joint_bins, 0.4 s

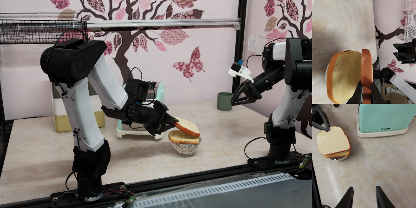R joints -25 53 43 -72 -51 -79, 180 -242 168, 41 67 -62, 85 -53 -1, 37. L joints -50 74 21 29 24 -68, 172 -8 118, 23 -90 -37, -13 -41 90, 10. Camera -784 407 488, 90 -33 -28, -34 -94 0

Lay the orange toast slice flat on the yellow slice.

128 128 128 128 128 128 101 129 129 128 128 130 128 0
